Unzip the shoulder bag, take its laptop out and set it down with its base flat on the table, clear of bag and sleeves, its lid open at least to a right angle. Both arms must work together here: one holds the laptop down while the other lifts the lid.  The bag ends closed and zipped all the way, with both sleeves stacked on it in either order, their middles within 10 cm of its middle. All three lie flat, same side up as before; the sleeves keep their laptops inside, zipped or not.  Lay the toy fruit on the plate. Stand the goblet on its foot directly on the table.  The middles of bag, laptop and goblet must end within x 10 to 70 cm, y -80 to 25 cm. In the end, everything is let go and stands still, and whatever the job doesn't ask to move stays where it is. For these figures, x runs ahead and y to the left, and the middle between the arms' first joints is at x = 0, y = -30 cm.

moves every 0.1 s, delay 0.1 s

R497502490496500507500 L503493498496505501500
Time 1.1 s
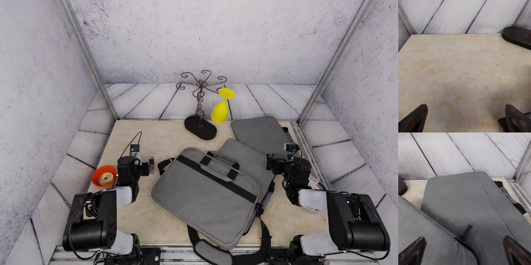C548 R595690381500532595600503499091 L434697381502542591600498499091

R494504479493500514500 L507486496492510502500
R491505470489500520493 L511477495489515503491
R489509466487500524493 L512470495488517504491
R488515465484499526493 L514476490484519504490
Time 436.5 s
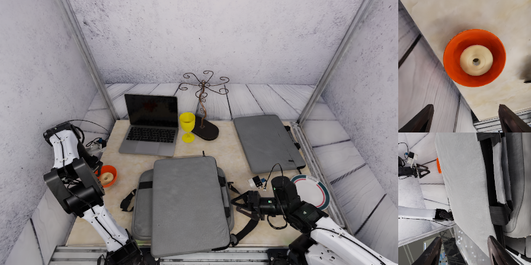C548 R534684319413546519544589490053 L384689357497600501591503460075

L498502500
L499503500
L499503500
L499502500
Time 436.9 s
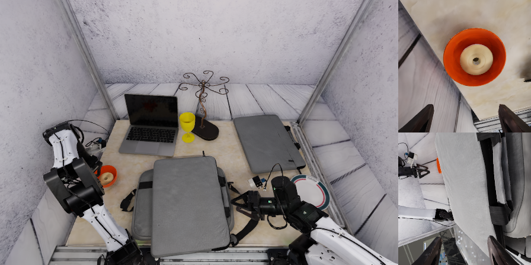C548 R534684319413546519544589490053 L384689357497600500591503459075

hold
hold
hold
hold
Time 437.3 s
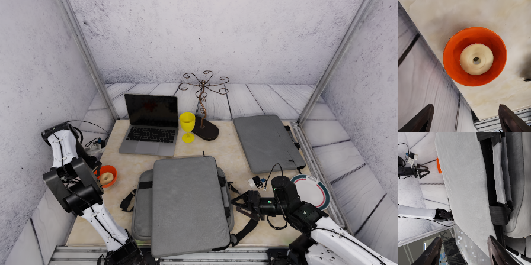C548 R534684319413546519544589490053 L383690357499600500591501459075

hold
hold
hold
R506501514503501496495
R512501528506502491495
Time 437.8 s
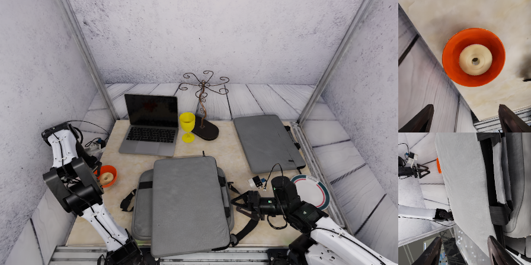C548 R534684319413546519545589490052 L384690357499600500591500459075

R515500535508502488500
R516498538511500486492
R518500537512499485493
R518501534511500485500
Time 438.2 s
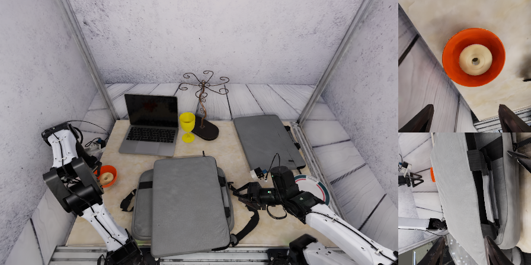C548 R538685330419554524554584493044 L384690357499600500591500459075

R519502536511500484492
R520503537511501482492
R520503537511501483500
R521503538511501483493
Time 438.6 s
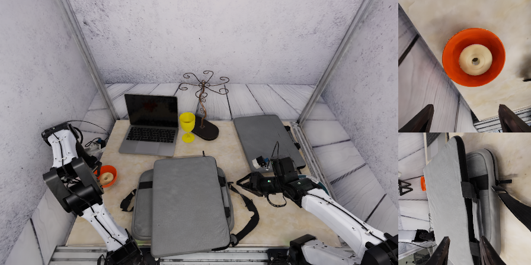C548 R543684342428562531565576500034 L384690357499600500591500459075

R522503539511502482493
R521503538510502483500
R521505539510503482492
R521509541510503481492
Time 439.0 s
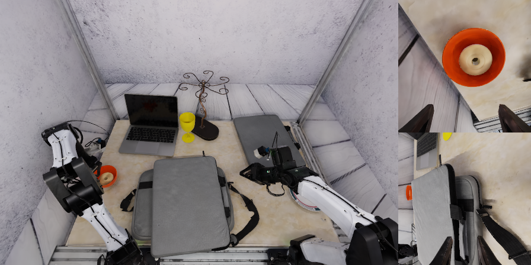C548 R549685354438568539576565506026 L384690357499600500591500459075

R519509536508503483500
R517514537505507483495
R516516540503511484495
R512514535502511486500
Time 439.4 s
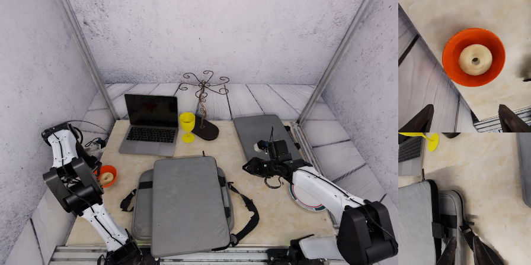C548 R554690365453576545586550504016 L384690357499600500591500459075

R511518536500513486495
R509520535500515485495
R507518532500514488500
R508521533499515487500
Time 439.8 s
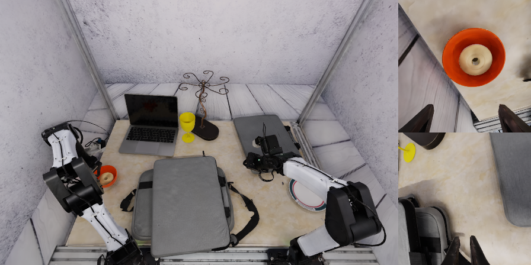C548 R556695373467582547592539496011 L384690357499600500591500459075

R510522535499517486500
R508518532500515488500
R508522531499515488490
R509523532499515487490
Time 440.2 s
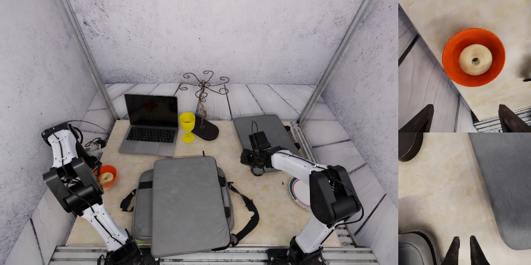C548 R557703382482586548595528485007 L384690357499600500591500459075

R507520530499513489500
R506523529499510492500
R505524529499508495500
R503522529499506496500
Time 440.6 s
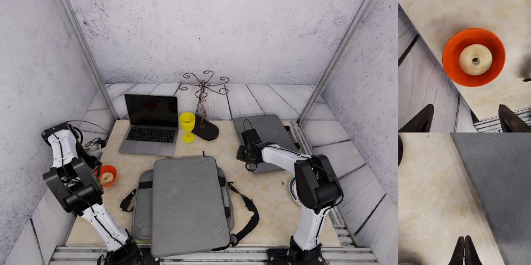C548 R557710393495587549595520476000 L384690357499600500591500459075

R502522534500505497500
R502520537500505498500
R502516534500505498500
R504513536500505498500
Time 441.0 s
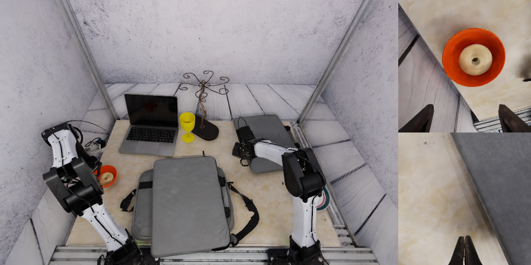C548 R555715402496587549595519475000 L384690357499600500591500459075

R505510537499505498500
R505508530498505498500
R509510527497505497500
R512513523495505497500
